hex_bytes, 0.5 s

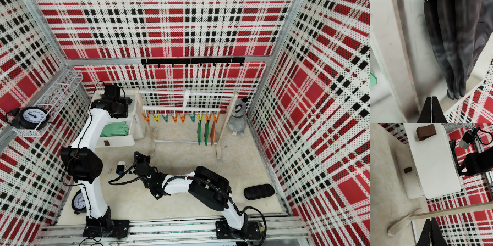R -246 708 422, -52 12 84, 26 -92 29, 0. L -341 626 667, -2 72 70, 1 -70 72, 0. Camera 885, 0 75 67, 100 0 0

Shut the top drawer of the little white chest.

8ED72798872386A680FFF7FE8007FA800800800FFF
